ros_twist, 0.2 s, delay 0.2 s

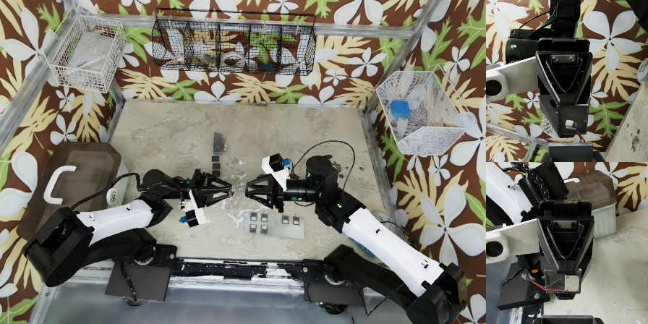R 139 -18 285, 1 98 -19, 96 -6 -26, 28. L 139 43 274, 0 -99 17, -26 -16 -95, 22. Camera -169 -16 926, 52 3 -85, 9 -100 2

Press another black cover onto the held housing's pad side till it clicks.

right_twist: {linear: {x: -0.002, y: 0.036, z: 0.005}, angular: {x: 0.08, y: 0.04, z: -0.01}}
right_gripper: {position: 0.015}
left_twist: {linear: {x: 0.000, y: 0.000, z: 0.000}, angular: {x: 0.00, y: 0.00, z: 0.00}}
left_gripper: {position: 0.008}
